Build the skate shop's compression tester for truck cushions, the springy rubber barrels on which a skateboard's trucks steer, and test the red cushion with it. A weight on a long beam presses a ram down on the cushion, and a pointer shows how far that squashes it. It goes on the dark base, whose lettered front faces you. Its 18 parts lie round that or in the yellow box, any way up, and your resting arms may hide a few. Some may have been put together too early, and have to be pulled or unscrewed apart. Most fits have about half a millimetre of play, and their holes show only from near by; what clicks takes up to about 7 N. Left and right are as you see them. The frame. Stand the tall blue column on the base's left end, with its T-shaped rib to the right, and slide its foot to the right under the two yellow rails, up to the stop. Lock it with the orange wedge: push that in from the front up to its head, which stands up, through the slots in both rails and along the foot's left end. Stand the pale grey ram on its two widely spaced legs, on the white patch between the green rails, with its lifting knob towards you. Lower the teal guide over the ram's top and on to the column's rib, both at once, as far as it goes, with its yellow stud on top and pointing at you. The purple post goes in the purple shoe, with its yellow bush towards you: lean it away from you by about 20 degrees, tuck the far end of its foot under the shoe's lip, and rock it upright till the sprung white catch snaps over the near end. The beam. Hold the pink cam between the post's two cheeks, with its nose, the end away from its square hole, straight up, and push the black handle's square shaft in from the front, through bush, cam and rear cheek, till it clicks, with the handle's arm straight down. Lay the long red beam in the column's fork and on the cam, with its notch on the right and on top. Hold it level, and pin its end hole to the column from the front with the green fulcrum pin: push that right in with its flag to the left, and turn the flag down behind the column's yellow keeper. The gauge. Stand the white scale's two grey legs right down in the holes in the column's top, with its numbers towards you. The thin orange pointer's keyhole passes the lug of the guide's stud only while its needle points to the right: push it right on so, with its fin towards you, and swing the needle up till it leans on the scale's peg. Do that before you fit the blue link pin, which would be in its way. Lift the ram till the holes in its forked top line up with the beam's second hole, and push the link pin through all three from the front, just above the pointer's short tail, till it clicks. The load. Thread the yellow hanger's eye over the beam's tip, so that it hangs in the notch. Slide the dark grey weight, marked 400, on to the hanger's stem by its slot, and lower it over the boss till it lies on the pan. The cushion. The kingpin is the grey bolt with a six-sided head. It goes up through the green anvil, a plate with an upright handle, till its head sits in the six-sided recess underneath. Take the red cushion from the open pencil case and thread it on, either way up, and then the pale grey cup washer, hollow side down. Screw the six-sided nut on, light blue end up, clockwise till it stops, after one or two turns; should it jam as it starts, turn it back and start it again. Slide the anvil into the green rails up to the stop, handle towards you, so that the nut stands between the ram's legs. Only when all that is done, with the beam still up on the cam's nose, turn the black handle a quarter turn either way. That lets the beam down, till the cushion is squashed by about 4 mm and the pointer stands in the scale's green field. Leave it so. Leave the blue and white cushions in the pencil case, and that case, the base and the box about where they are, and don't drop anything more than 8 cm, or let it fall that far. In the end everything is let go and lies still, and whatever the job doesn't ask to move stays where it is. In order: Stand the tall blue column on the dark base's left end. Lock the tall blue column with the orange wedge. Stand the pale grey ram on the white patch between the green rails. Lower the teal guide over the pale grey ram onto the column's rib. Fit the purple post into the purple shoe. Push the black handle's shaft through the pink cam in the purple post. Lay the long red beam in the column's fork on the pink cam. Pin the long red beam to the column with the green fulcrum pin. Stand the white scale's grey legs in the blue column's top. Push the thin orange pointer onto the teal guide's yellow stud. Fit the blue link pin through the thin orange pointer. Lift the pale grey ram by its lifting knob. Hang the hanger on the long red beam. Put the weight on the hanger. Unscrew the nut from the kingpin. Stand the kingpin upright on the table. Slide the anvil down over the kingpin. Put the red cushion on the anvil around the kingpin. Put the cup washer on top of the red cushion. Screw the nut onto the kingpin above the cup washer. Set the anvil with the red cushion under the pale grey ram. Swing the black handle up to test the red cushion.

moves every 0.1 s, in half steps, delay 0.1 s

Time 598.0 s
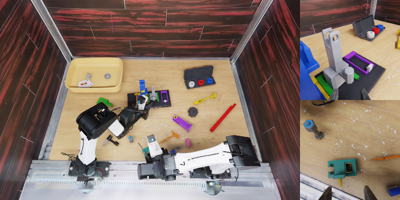C562 R498723298478577560594501533040 L498729369565517574575500434028

R503518489516494499500
R506514495516496499500
R506514495514498498500
R507514496514498498500
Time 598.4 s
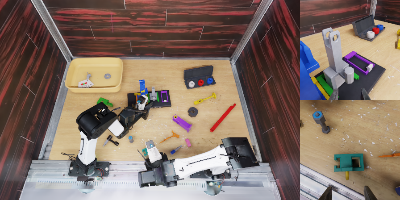C562 R497726294474574561593502538040 L498729369565517574575500434028

R510516496514496498500
R511514498514496498500
R513512502513498496500
R511506506510500496500
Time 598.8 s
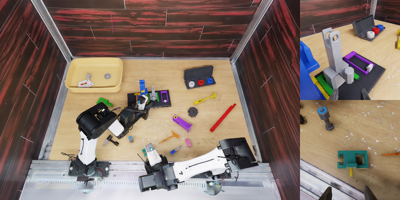C562 R496728292471573562592502540040 L498729369565517574575500434028

R514506509510502496500
R515504508509502495500
R517504509510500493500
R517506509510500493500
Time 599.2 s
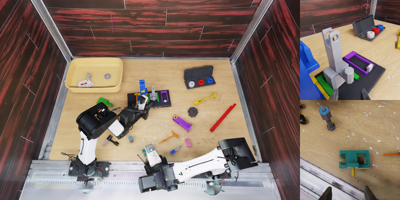C562 R495728292471573562592503540040 L498729369565517574575500434028

R515506508510500493500
R511504506506500495500
R506500503
R504500502
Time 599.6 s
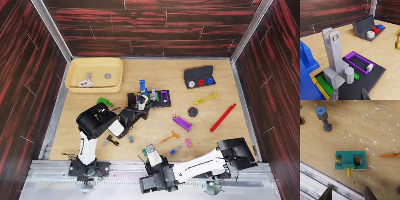C562 R497728293472571565592500540040 L498729369565517574575500434028

R504500502
hold
hold
hold
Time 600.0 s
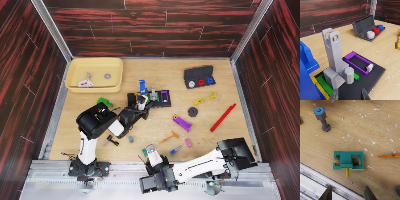C562 R497728293473571565592498540040 L498729369565517574575500434028

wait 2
R492514512
R486526523
R482532528500496503500
R479524519
R475520512498494504500
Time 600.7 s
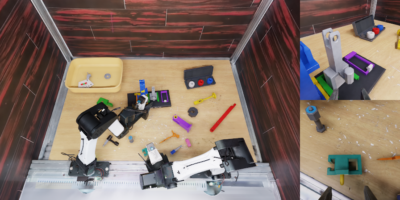C562 R498732296474570566592497539040 L498729369565517574575500434028

R471516510497496506500
R477520513
R481520512
R480518508496496501500
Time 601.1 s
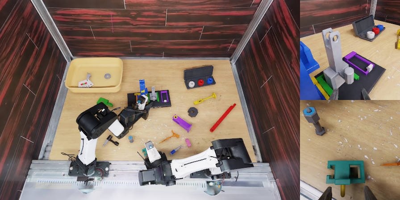C562 R496734299473569567592498539040 L498729369565517574575500434028

R481518506494496503500
R481518506494496503500
R484518504494496503500
R484514501494496503500
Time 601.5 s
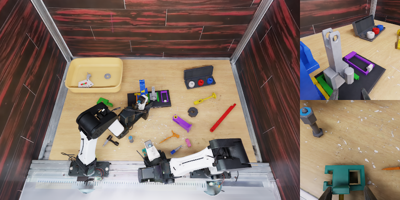C562 R495736301473569567592497539040 L498729369565517574575500434028

R486510497494496503500
R489508497494496503500
R490508495493496501500
R490508495494496500500
